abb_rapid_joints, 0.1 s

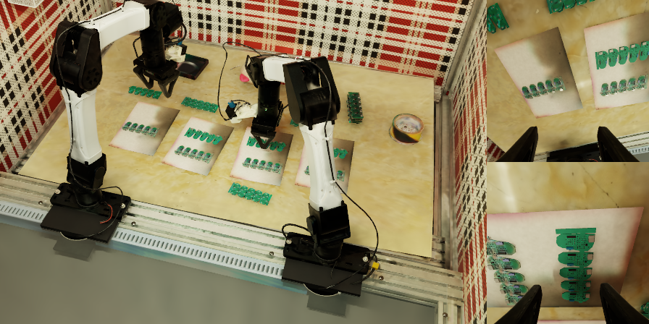R joints 34 120 90 -60 0 -56, 324 -83 39, -1 0 -100, 100 -1 -1, 57. L joints -16 101 91 -80 0 5, 311 221 160, 0 1 -100, -33 -94 -1, 58. Camera -705 -290 1068, 66 18 -73, 26 -97 0
T_ROB_R: MoveAbsJ [33.8,119.8,89.7,-59.7,-0.4,-55.6], vmax, fine, tool0;
T_ROB_R: g_MoveTo 57.4;
T_ROB_L: MoveAbsJ [-15.6,100.7,90.9,-79.8,-0.1,4.8], vmax, fine, tool0;
T_ROB_L: g_MoveTo 57.8;

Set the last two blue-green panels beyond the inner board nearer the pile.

T_ROB_R: MoveAbsJ [36.2,107.7,77.5,-57.3,-3.3,-51.7], vmax, fine, tool0;
T_ROB_R: g_MoveTo 58.4;
T_ROB_L: g_MoveTo 58.0;
